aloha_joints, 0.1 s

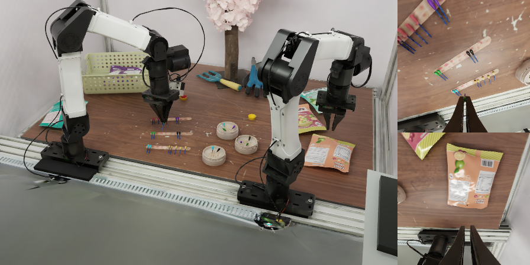R joints -29 79 65 -74 -1 -30, 204 -415 139, 4 1 -100, 1 -100 -1, 11. L joints -46 93 64 -60 8 -32, 180 86 83, -9 -11 -99, -24 -96 13, 4. Camera -916 -390 828, 79 26 -56, 31 -95 0
[-0.805, 1.625, 1.120, -1.042, 0.141, -0.558, 0.05, -0.510, 1.371, 1.126, -1.289, -0.022, -0.523, 0.12]

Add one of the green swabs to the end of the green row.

[-0.714, 1.643, 1.036, -0.966, 0.170, -0.951, 0.02, -0.510, 1.371, 1.126, -1.289, -0.022, -0.523, 0.12]
